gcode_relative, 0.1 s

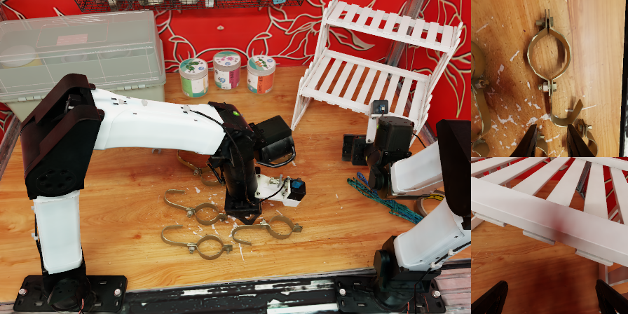R 352 -335 72, 88 -16 -46, -12 -99 12, 91. L 145 -36 68, -2 -16 -99, -100 6 1, 30. Camera -254 -4 708, 65 -1 -76, 0 -100 1

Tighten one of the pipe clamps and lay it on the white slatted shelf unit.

T2 G91 G1 X-0.1 Y0.3 Z-7.2 A-0.2 B-0.1 C0.0 S29.9
